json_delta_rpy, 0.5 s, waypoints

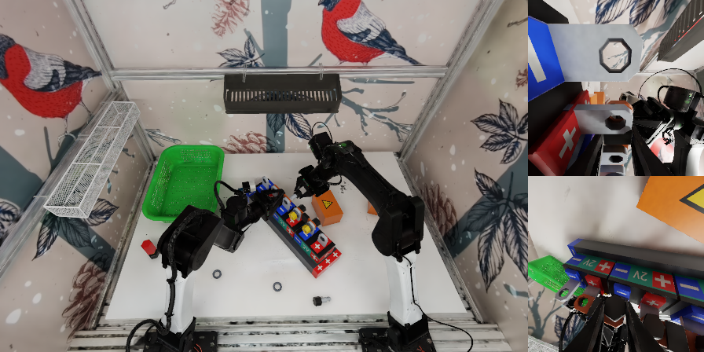R 426 -61 149, 8 45 -89, -77 -54 -34, 24. L 423 9 141, 59 -81 0, 0 0 100, 31. Camera -111 72 887, 64 -1 -77, -2 -100 0

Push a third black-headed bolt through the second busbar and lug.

{"right": {"position": {"x": 0.4, "y": -2.9, "z": -2.5}, "rotation": {"roll": 0.1, "pitch": 0.1, "yaw": 0.1}, "grip": 0.00}, "left": {"position": {"x": 0.2, "y": -1.4, "z": -5.0}, "rotation": {"roll": 0.2, "pitch": 0.4, "yaw": -0.1}, "grip": 0.00}}
